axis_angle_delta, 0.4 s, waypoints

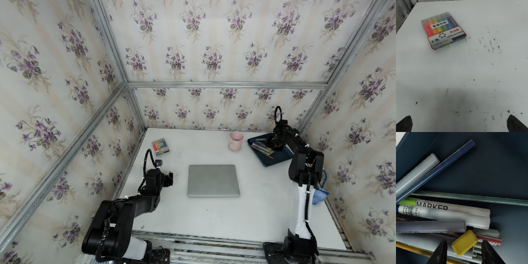R 548 -403 42, 37 -1 -93, -49 -85 -19, 35. L 376 270 76, 86 0 -51, -4 -100 -7, 95. Camera -91 62 862, 70 0 -71, -3 -100 -3

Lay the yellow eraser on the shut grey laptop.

right position: -0.1 0.2 -0.9; rotation: -0.58 0.78 0.23 0.4
left position: 0.0 0.0 0.0
